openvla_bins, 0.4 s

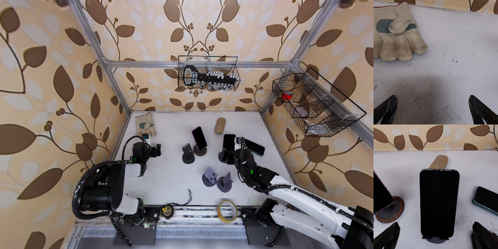R 251 138 719, -1 -37 93, 100 1 1, 92. L -221 138 846, 11 -30 95, 99 -4 -13, 93. Camera 802, 0 -64 -77

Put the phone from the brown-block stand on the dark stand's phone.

128 128 128 127 128 128 254 128 128 128 128 128 128 255
